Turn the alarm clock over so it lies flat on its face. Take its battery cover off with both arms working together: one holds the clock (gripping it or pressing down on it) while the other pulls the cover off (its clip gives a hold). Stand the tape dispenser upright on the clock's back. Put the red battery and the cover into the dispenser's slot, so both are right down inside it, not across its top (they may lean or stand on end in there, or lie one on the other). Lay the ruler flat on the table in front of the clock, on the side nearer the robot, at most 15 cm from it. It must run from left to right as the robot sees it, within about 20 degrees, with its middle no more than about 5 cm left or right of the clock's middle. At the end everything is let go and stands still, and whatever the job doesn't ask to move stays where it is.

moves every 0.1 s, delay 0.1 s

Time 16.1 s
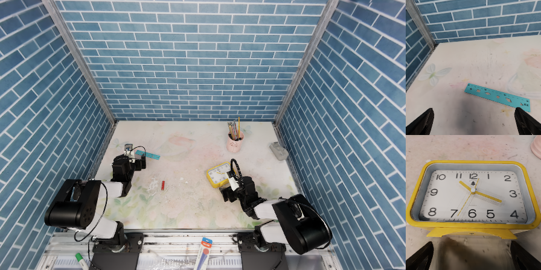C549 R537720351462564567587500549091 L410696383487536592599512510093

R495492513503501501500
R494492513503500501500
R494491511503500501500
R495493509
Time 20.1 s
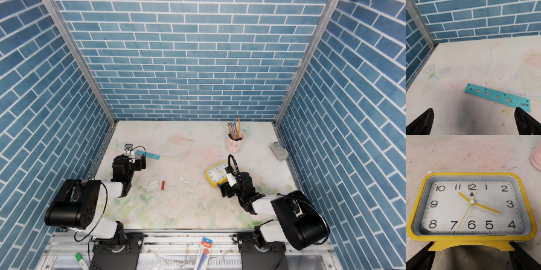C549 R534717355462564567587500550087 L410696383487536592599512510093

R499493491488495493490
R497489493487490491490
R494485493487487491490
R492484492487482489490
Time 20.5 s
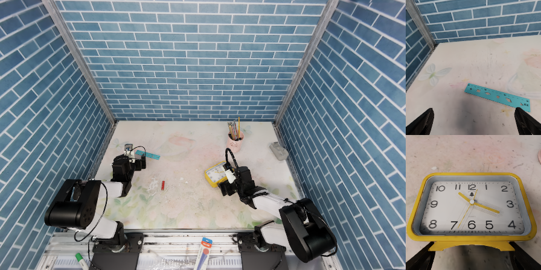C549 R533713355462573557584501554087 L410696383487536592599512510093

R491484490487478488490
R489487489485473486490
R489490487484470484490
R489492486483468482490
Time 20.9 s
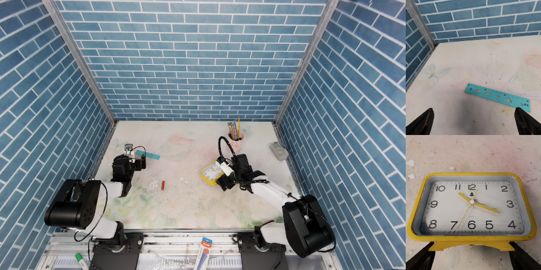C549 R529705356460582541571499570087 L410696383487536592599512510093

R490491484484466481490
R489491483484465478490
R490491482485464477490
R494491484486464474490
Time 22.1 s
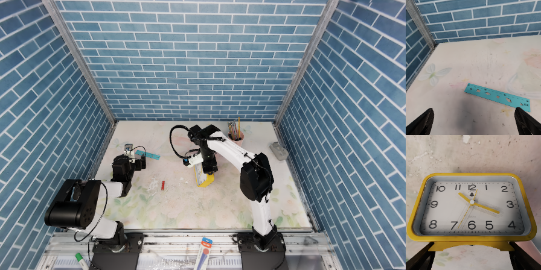C549 R510691363512599507477496597087 L410696383487536592599512510093

R498487512513468460490
R495488514518470462490
R492488516522472463490
R491487515526475464490
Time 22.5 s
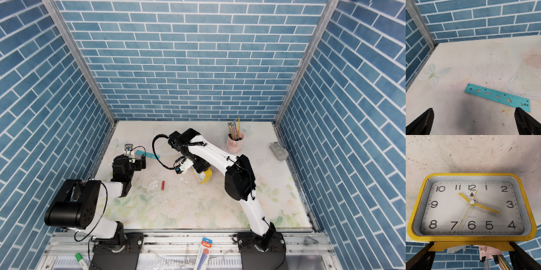C549 R502689367534590529446493584087 L410696383487536592599512510093

R487486516531477466490
R489489512533481468490
R493493507533483468490
R499501502528488470490
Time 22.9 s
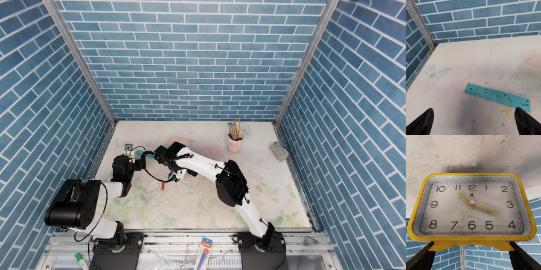C549 R495688368543569558427489567087 L410696383487536592599512510093

R501505500523491473490
R503506499516494479490
R506506498510495483490
R506504498507496487490
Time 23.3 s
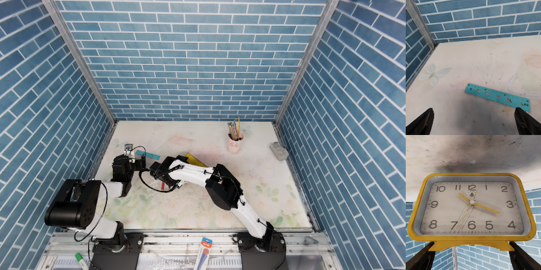C549 R493693367549551571420493560087 L410696383487536592599512510093

R505504499505497489490
R504505499505497490490
R505508499505497490490
R506509499504497490490
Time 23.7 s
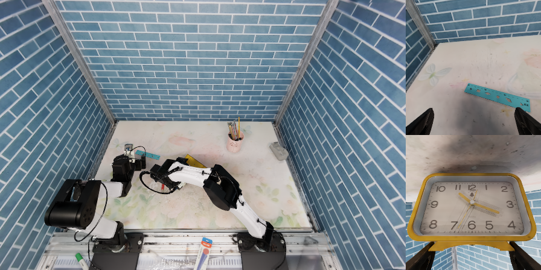C549 R493696367549549572420493559087 L410696383487536592599512510093

R506509499504497489490
R507509498503497489490
R508511497502497488490
R508511497501498489490
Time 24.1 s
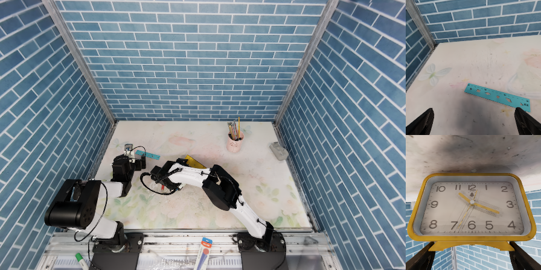C549 R493697367549547574419493558087 L410696383487536592599512510093

R508511497501498490490
R508510497500499490490
R508510497500499490490
R508510496500499491490
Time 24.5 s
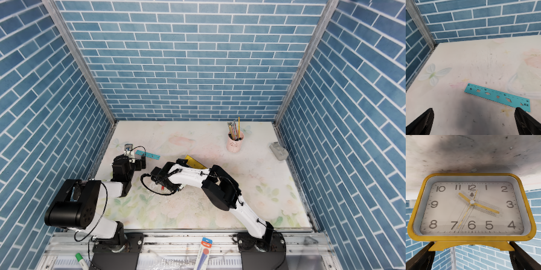C549 R493697367549545575418493557087 L410696383487536592599512510093

R508510496499499491490
R508509496499499492490
R507508496498500494490
R506507496498500496490
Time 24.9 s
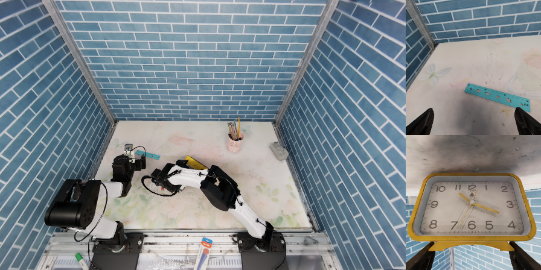C549 R493698367550542576417496556087 L410696383487536592599512510093

R505507497497501497490
R504505497497501498490
R502505498
R501504497
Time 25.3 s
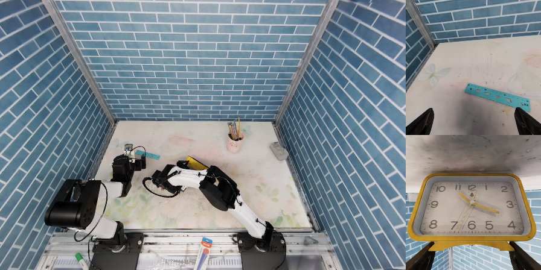C549 R494699367551540576417499556087 L410696383487536592599512510093

R500503498
R500503498
R499503499
R499503499
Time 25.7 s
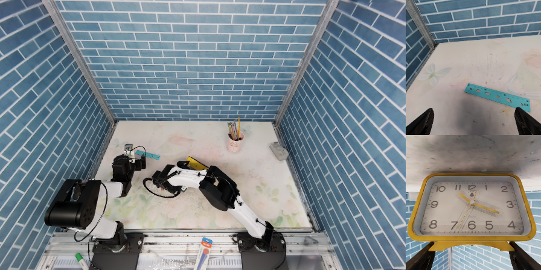C549 R495699367552540576417500556087 L410696383487536592599512510093

R499503499
R499503499
R499503499
R499503499
R499503499
R499502499
R499502499
R499502499499500501506
R499502499
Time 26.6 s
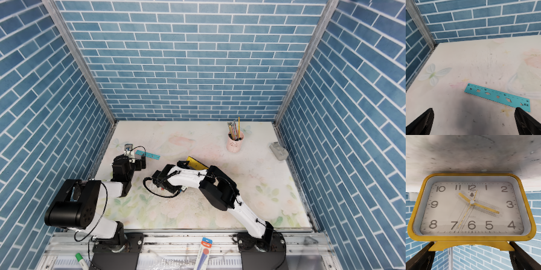C549 R495699367552540576417500556087 L410696383487536592599512510093

R495510491494500504500
R489518483490501507500
R483526477481500513500
R477533471474499518500
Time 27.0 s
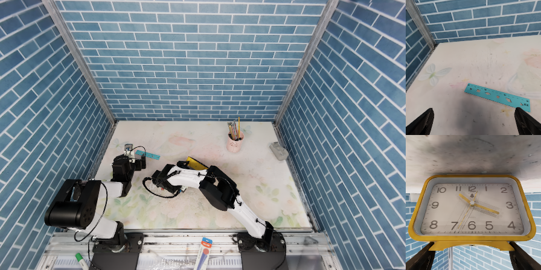C549 R494699366551543574418500557087 L410696383487536592599512510093

R476538471470498522500
R477539474468498523500
R483533483472497521500
R489523492476497519500
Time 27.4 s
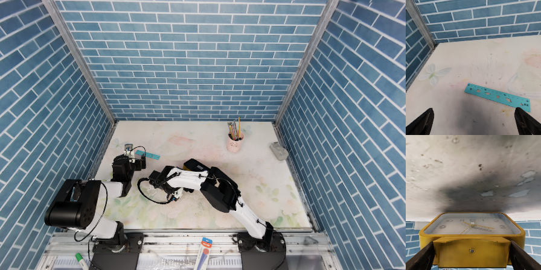C549 R488711357540571558418500557087 L410696383487536592599512510093

R495512500483497514500
R499504504489497511500
R501500506494497507500
R503498506496497505500
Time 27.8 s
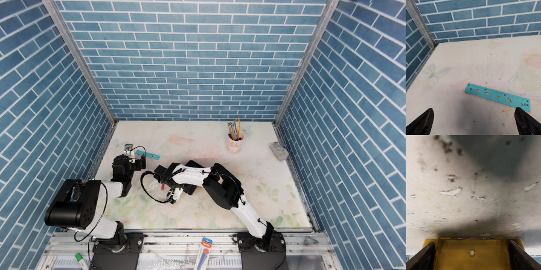C549 R486721354528588538419501558087 L410696383487536592599512510093

R505500507498498503500
R507503508498498502500
R507503508
R506503508
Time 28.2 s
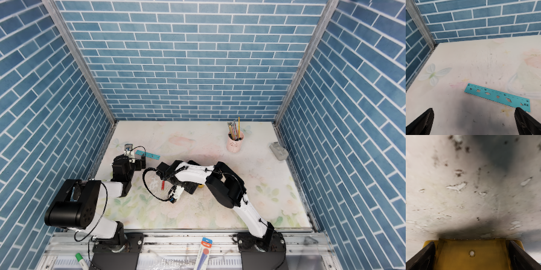C549 R486721354523592533418500557087 L410696383487536592599512510093

R507503508503499498514
R507503508504499498506
R508501509505499497500
R509494513508499495500
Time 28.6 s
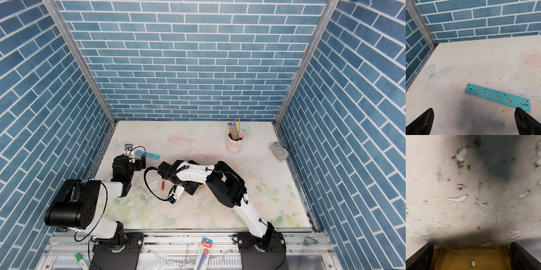C549 R485723353520594528418500557091 L410696383487536592599512510093

R509495512508499495500
R509494512508499495500
R509495513508499495500
R509494513508499495500
R509494513508499495500
R509495512508499495500
R509494513508499495500
R509495512508499495500
R509495512508500495500
R509495512508500495500
R510495512508500495500
R509495512508500495500
R509495511507500496500
R509495511507500496500
R509495511507500496500
R509495511507500496500
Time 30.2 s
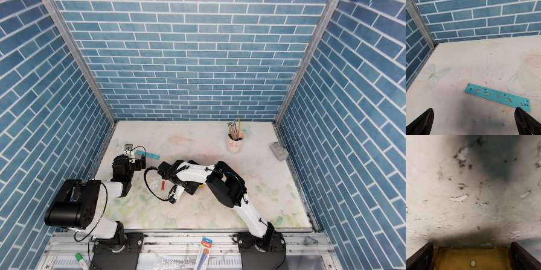C549 R485723353519594528417500556091 L410696383487536592599512510093

R509495511507500496500
R509495511507500496500
R509495511507501496500
R509495511507501496500
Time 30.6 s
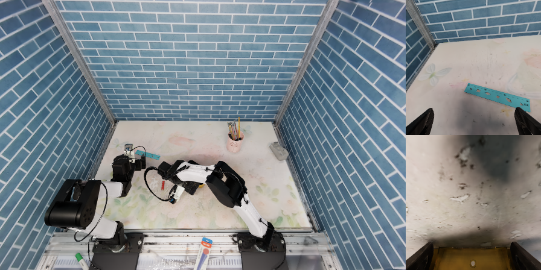C549 R485723353519594528417500556091 L410696383487536592599512510093

R509495511507501496500
R509495511507501496500
R504496505503500498500
R499496498500500500500
R503486493499501498500
R506476487498502496500
R499455488498507504485
R493435493500512511485
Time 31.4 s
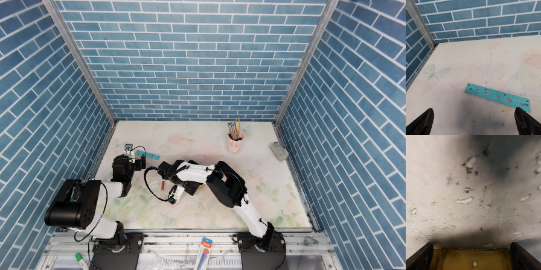C549 R485723351519595524418502557088 L410696383487536592599512510093

R486430504503522527478
R485431514505532541486
R496442517503537545480
R503455521501538545487
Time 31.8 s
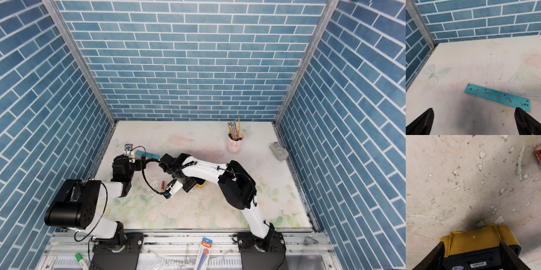C549 R482710349499598518432486572061 L410696383487536592599512510093

R503460520499536545479
R500459519499534547485
R500453519499532550478 L511501497497501494491
R499447522500530552485 L522502494494502487491
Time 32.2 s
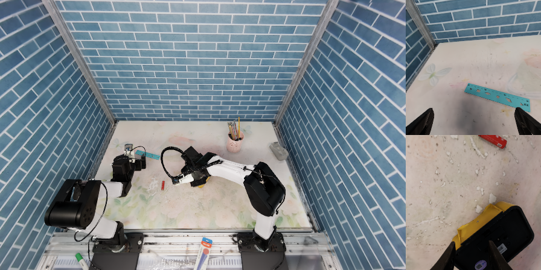C549 R490705350467593516472475593034 L410697383487537592599512510091

R501445522501527553478 L539503490488502477480
R504444522501524554484 L552501487484502470484
R508446520502519552485 L560504484478500465476
R510445520504516550494 L562512479472497464483
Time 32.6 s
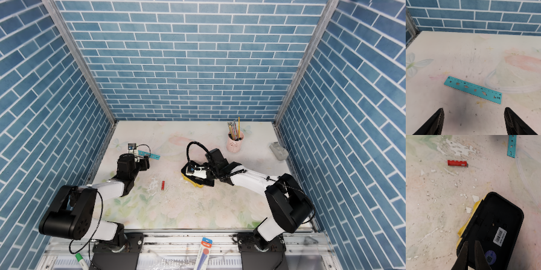C549 R497700352435572523512479597003 L422695381498546589600493506065

R510450520507512544500 L561518474466493465476
R510454519510509539500 L561520471463491467483
R509463518512506533500 L561520469460487470474
R508472517512505528500 L560523468458485474482
